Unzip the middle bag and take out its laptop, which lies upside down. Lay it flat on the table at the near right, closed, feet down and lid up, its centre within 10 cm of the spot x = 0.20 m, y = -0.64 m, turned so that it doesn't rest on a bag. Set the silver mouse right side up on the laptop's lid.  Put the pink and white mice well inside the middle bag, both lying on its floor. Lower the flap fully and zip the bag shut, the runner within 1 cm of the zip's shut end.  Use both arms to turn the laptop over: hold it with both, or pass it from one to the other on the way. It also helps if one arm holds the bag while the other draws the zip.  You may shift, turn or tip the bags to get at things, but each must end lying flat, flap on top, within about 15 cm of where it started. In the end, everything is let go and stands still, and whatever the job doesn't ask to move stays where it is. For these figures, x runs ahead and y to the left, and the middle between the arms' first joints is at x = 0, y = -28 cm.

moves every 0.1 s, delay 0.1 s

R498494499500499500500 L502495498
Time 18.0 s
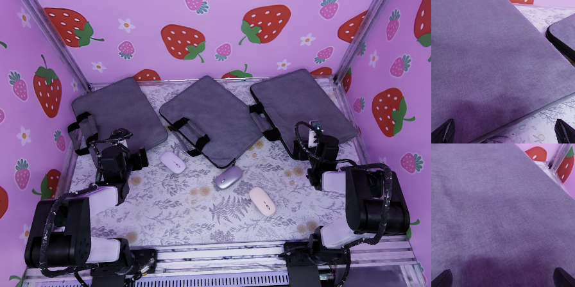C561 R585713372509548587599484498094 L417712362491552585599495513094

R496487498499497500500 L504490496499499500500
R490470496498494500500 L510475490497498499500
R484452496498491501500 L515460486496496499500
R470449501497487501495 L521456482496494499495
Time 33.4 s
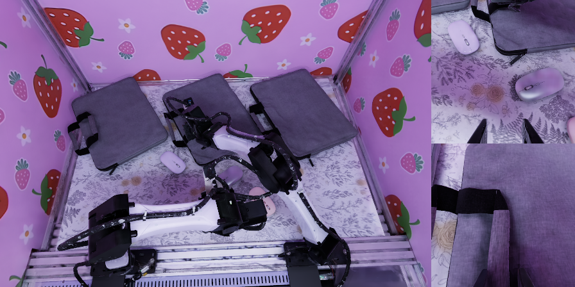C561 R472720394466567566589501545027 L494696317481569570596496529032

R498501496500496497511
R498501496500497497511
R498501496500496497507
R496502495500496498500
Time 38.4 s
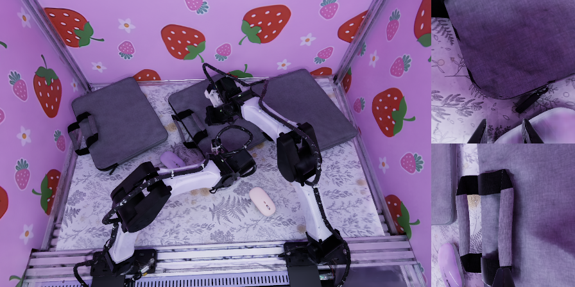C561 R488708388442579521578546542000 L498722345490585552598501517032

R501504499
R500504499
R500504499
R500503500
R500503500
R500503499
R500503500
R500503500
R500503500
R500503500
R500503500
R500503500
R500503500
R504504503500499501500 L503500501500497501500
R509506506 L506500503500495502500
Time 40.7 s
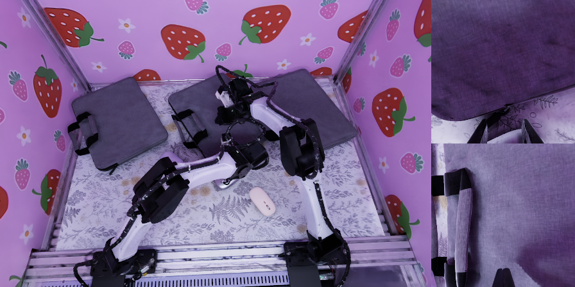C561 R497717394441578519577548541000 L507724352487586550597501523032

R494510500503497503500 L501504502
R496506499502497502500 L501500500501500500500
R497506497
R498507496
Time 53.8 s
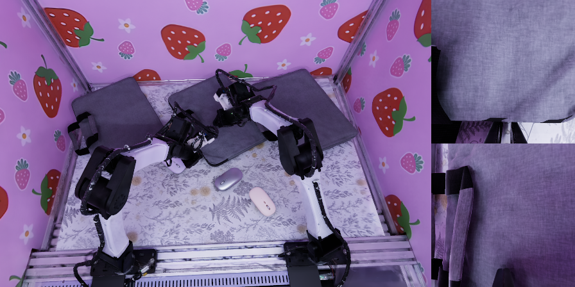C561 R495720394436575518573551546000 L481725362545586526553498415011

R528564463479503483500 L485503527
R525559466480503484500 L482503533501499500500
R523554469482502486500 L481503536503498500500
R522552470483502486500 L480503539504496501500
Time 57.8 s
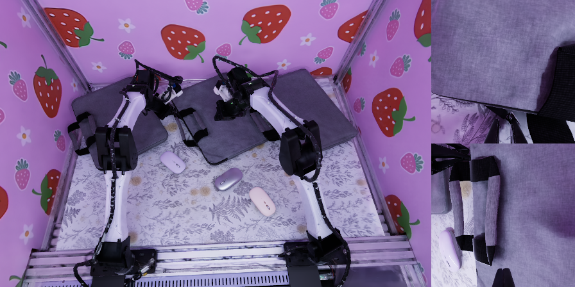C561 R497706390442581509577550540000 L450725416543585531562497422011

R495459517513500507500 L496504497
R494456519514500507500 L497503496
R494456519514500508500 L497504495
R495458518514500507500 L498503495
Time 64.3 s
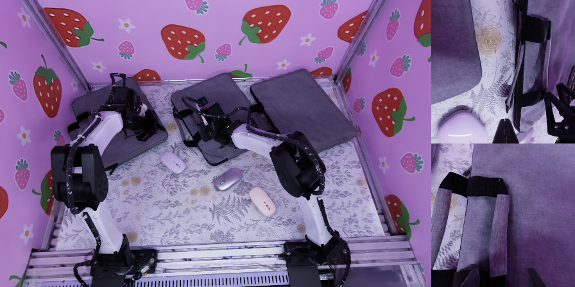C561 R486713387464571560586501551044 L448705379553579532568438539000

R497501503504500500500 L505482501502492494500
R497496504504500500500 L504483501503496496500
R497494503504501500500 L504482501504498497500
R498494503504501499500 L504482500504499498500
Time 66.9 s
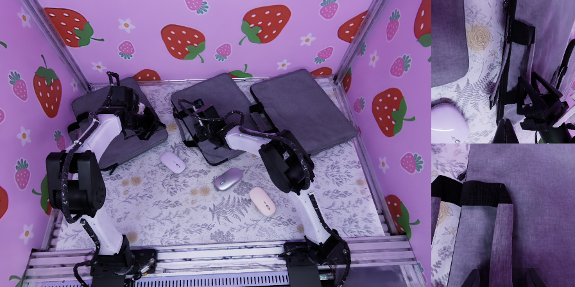C561 R482720393464568564586499550044 L449700379554575538560434545000

R500507501499501500500
R502507498
R502507498
R502507498
R502507498
R502507498
R502507498
R502507498
R502507498
R502507498
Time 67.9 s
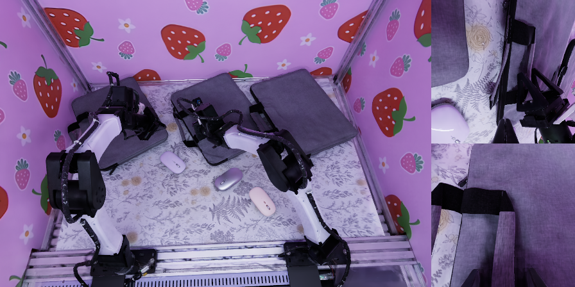C561 R481720394464568564587499550044 L449700379554575538560434545000

R502507498
R502506498
R502506498
R502506498
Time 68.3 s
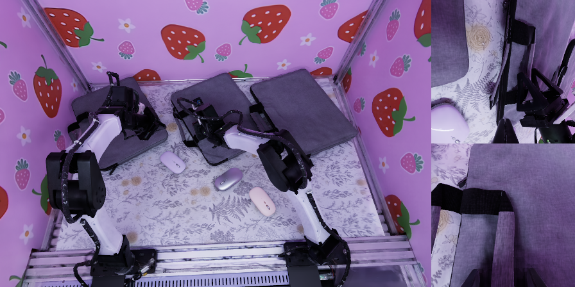C561 R481720394464567565587499549044 L449700379554575538560434545000

R502506498498500498460
R502506498498500498460
R502506497498500498475
R501506497498500498481
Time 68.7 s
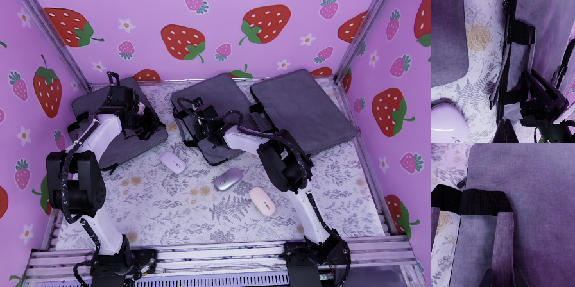C561 R481720394464567565587499549019 L449700379554575538560434545000

R502506497498500498481
R502506497498500498481
R502505497
R502505498
R501505497
R501505498
R502505498
R502505498
R501505498
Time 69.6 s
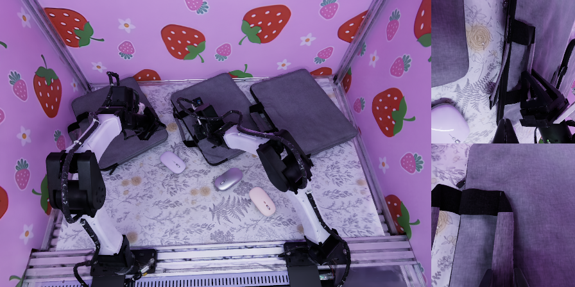C561 R481720394464567565587499549019 L449700379554575538560434545000

R501504498
R501503499
R501503499
R501503499
R501503499
R501503499
R501503499
R501503499
R501503499
R500503499
R501498499498499502490
R501494499497499504490
R502481499495499509490
R500468498492499514490
R503455499489499520490
R504441500487499526490
R506428503487500531490
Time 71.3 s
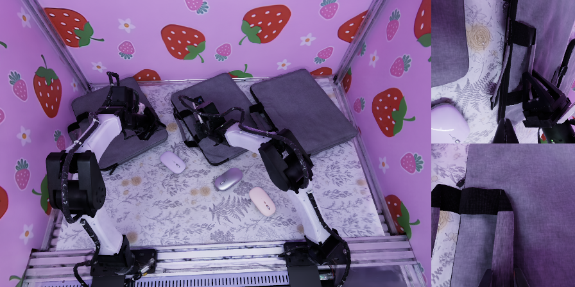C561 R482718394462570560586504550020 L449700379554575538560434545000

R508421506487502534490
R511420509487503534490
R514422510487504534490
R517426512488504532490
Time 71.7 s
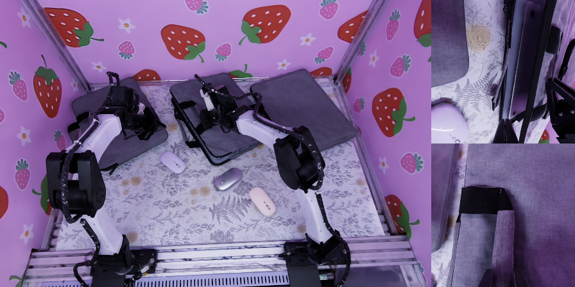C561 R485705395447569549582529549020 L449700379554575538560434545000

R520428512489505531490
R517438512491505527490
R515446511494505523490
R510457509496506517490
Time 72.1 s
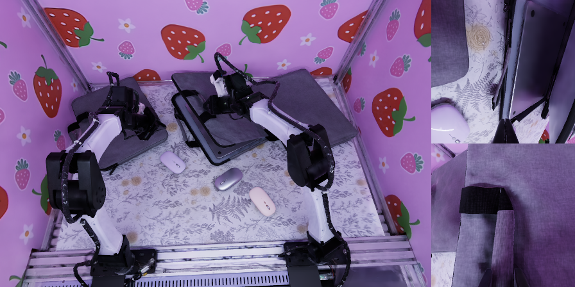C561 R489693397434562542575550544020 L449700379554575538560434545000

R507464507498506514490
R506467507499506512490
R505468506499506511490
R505469506499506511490
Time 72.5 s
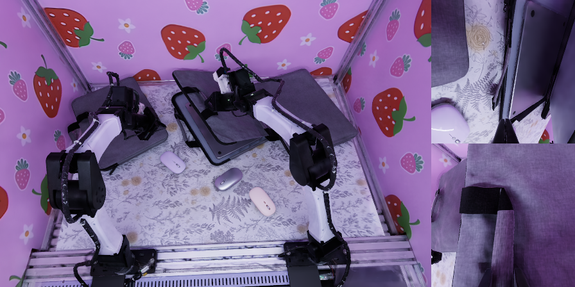C561 R490691398431561540573554543020 L449700379554575538560434545000

R505469506499506511490
R504470506500506510490
R502474505500506508490
R500479504501505505490
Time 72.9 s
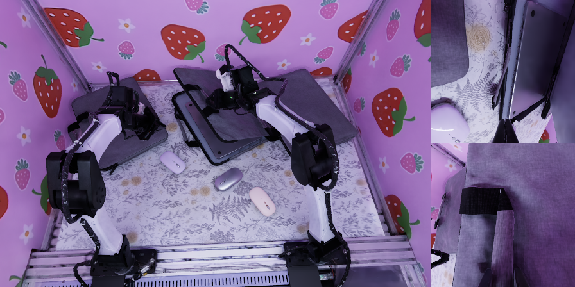C561 R491688399429558540570559540020 L449700379554575538560434545000

R498484502502503503490
R498488501503501501490
R498491501504500500490
R498493500504499499490
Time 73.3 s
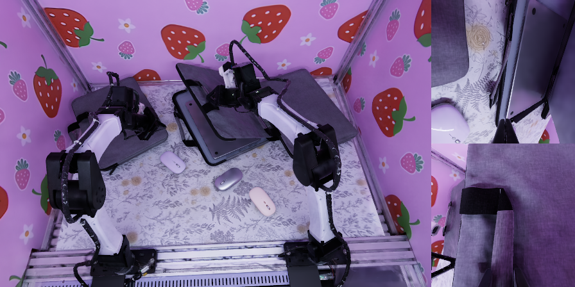C561 R491686399428556542569563535020 L449700379554575538560434545000

R498494500504499499490
R498494500504498499490
R499494501504499499490
R500494501504499499490
R500495501504499499490
R500495501504499499490
R499496501503499499490
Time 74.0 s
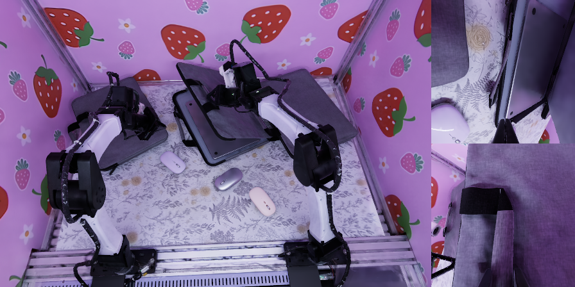C561 R492685399429556543570563535020 L449700379554575538560434545000

R499496502503499500490
R499496501503498500490
R499497501503498500490
R499497501
R499497502
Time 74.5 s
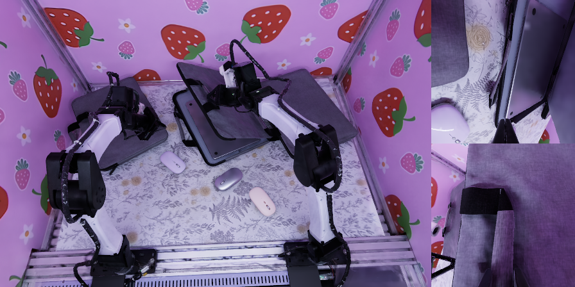C561 R492685399429556543570562535020 L449700379554575538560434545000

R499497502
R499498502
R499498501
R498497501
R499498501
R499498502 L504507504
R499498502 L508513509500499501500
R498498501 L521523514500500501500
R498498501 L532533519500501501500
R499498501 L539539523499501500500
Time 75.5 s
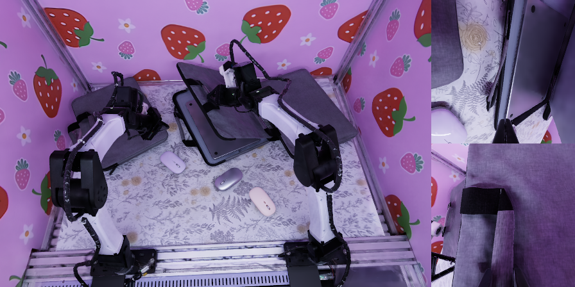C561 R492685399429556543570562536020 L453703380554576537562435544000

R499498502 L541537526500501499500
R499498501 L535532528503499499500
R499498501 L529529529504498498500
R499498501 L520524524504497498500
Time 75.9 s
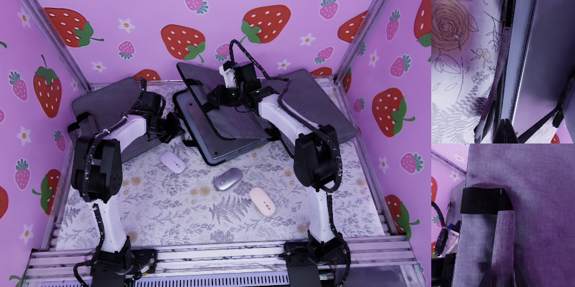C561 R492685399429556543570561536020 L466716383555578531564437543000

R499498501 L514520522504497498500
R499498501 L508508517504498498500
R499498501 L505498513504499498500
R499498501 L503495511503499498500
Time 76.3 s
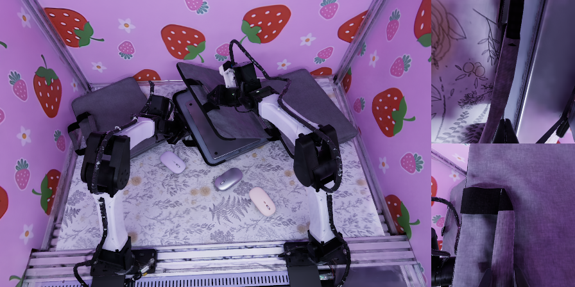C561 R492685399429556543570561537020 L470723386555577533564436543000

R499498501 L503496510503499498500
R499498501 L503496510503499498500
R499498501 L503496510503499498500
R499498501 L503496509
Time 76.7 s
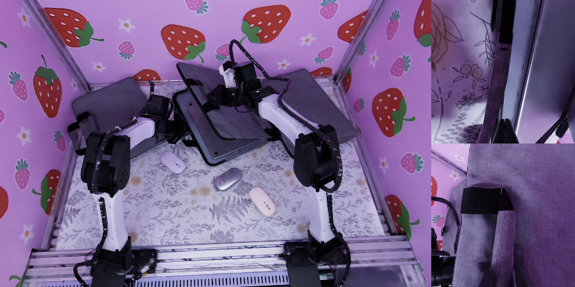C561 R492685399429556543570561537020 L470722387555577533564436542000

R499498501 L503497509
R499498501 L502497508
R499498501 L502499506
R499498501 L501503502
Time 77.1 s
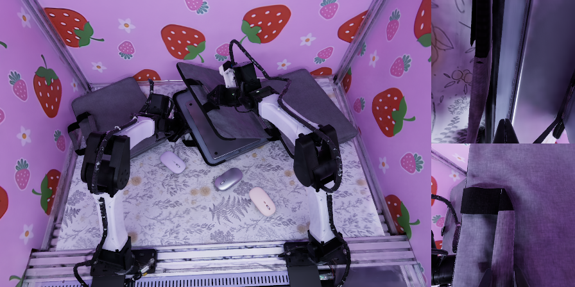C561 R492685399429556543570561537020 L470721389556575536563434541000

R499498501 L500504499
R499498501 L500504498
R499499501 L500502498
R499499501
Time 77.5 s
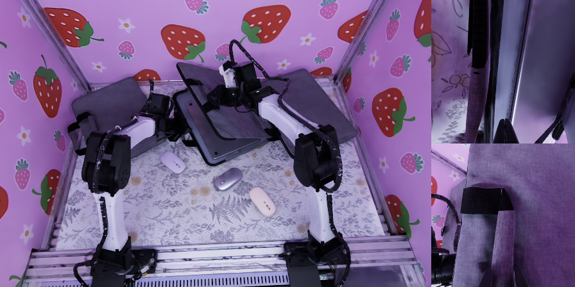C561 R492685399429556543570561537020 L471721389556575536562434541000

R499499501
R499498501
R499498501
R499498501
R499498501
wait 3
L503506501
L506510502
L511517505
L516519507
L515513509
